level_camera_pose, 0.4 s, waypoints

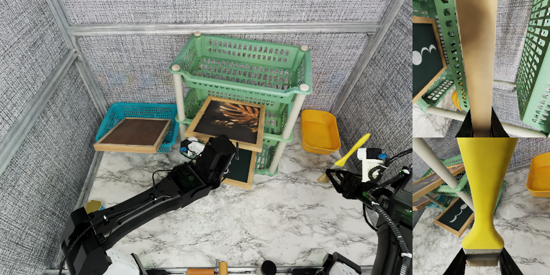R 380 615 370, -39 42 82, 87 45 18, 37. L 51 576 468, 25 31 92, 9 -95 29, 14. Camera 893, -1 77 64, 100 1 0
R595654342461542582587545518037 L513644367525531592509405529014

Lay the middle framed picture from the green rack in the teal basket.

R595654342461542582587545518000 L513643367526529592506404528000
